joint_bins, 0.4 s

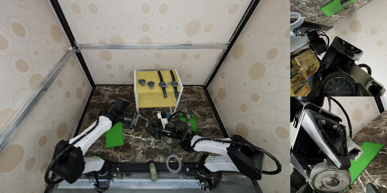R joints 51 75 23 48 -20 30, 200 27 212, 33 94 -7, 79 -31 -53, 67. L joints -24 73 52 -31 62 -100, 207 48 229, -10 -93 -37, 84 -27 47, 43. Camera -119 53 876, 64 0 -77, 0 -100 1

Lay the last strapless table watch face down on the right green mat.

127 128 127 128 127 128 170 128 128 128 128 128 128 104
